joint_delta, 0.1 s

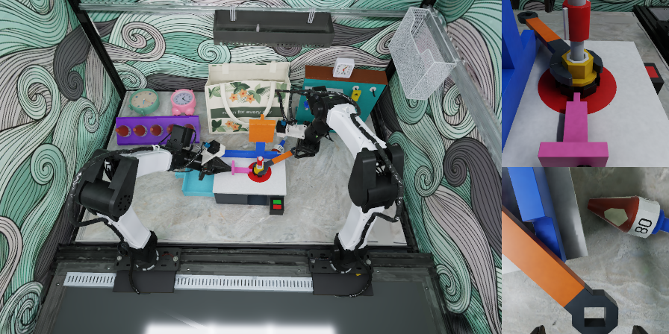R joints 13 104 89 -67 -15 -63, 344 -181 151, 7 28 -96, 97 -23 0, 54. L joints -17 95 46 -6 66 51, 272 62 133, -5 -94 -33, -100 4 3, 0. Camera -194 -12 931, 51 0 -86, 1 -100 1

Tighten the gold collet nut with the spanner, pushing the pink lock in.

R501520495517504511501 L487502496547477468500
